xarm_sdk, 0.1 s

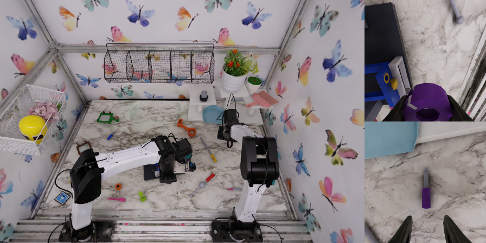R 449 -324 64, 48 -12 -87, -25 -97 0, 41. L 196 -21 111, 2 -1 -100, -100 -10 -2, 52. Camera -125 -75 881, 63 -1 -77, 0 -100 1
right.set_servo_cartesian([448.9, -323.5, 63.8, -180.0, -29.4, -14.4])
right.set_gripper_position(365)
left.set_servo_cartesian([195.9, -21.4, 110.9, -179.1, -0.5, -84.6])
left.set_gripper_position(465)

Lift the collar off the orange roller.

right.set_servo_cartesian([448.9, -323.3, 63.8, -179.9, -29.4, -14.4])
right.set_gripper_position(369)
left.set_servo_cartesian([173.3, -77.5, 70.7, -178.4, -3.0, -88.6])
left.set_gripper_position(102)
